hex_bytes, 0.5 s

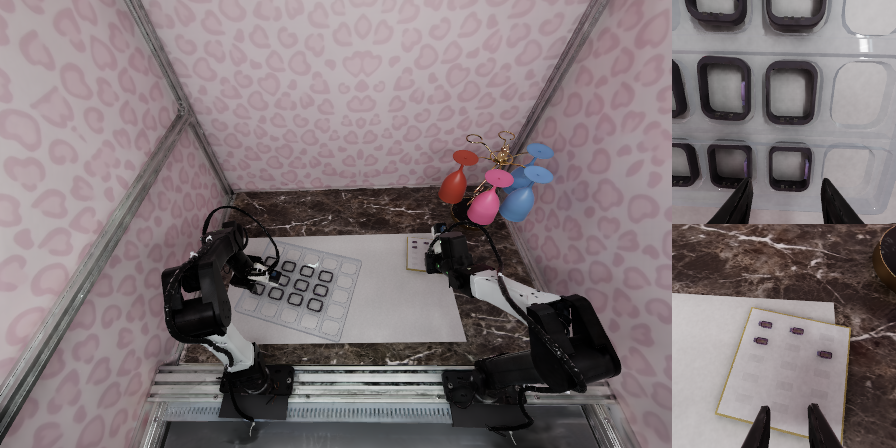R 278 804 473, -4 71 70, 100 -2 7, 27. L -301 832 401, 14 99 -3, -26 1 -97, 48. Camera 887, -4 79 61, 100 5 0

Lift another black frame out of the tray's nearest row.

89F6DAA5670F9A68ACAF09657FA8F38138918337D7
